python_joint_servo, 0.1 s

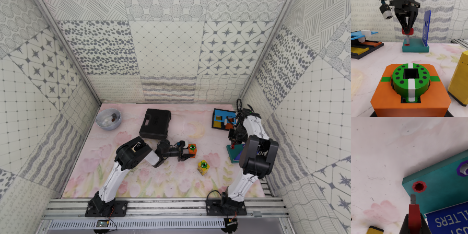R joints -17 106 85 -70 -1 5, 322 -404 93, -3 2 -100, -39 -92 -1, 11. L joints -46 136 60 70 39 6, 291 -148 48, 9 -99 -9, -100 -9 0, 52. Camera -106 -40 878, 63 -1 -78, -1 -100 1
right.servo_j([-0.301, 1.846, 1.481, -1.225, -0.012, 0.083])
right.gripper.move(0.011)
left.servo_j([-0.803, 2.380, 1.040, 1.215, 0.677, 0.098])
left.gripper.move(0.052)

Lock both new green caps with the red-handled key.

right.servo_j([-0.176, 1.759, 1.486, -1.286, -0.009, 0.058])
right.gripper.move(0.000)
left.servo_j([-0.868, 2.299, 0.954, 1.261, 0.426, 0.063])
left.gripper.move(0.040)
